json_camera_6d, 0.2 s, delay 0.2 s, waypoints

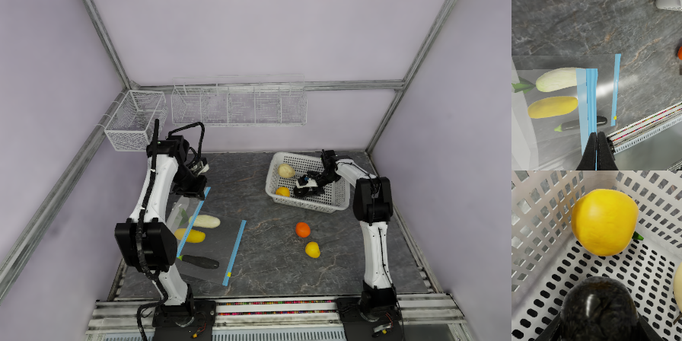R 215 95 1034, -67 48 56, -26 -86 44, 58. L -191 93 779, 28 59 75, 93 1 -36, 3. Camera 886, 0 -64 -77
{"right": {"position": [0.215, 0.095, 1.034], "rotation": [-0.695, -0.151, -0.703, -0.256, -0.862, 0.438], "gripper": 0.058}, "left": {"position": [-0.191, 0.093, 0.779], "rotation": [0.219, -0.804, 0.552, 0.934, 0.009, -0.358], "gripper": 0.003}}

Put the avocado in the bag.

{"right": {"position": [0.215, 0.087, 1.026], "rotation": [-0.695, -0.143, -0.705, -0.258, -0.865, 0.429], "gripper": 0.053}, "left": {"position": [-0.191, 0.093, 0.779], "rotation": [0.217, -0.807, 0.549, 0.935, 0.011, -0.354], "gripper": 0.000}}
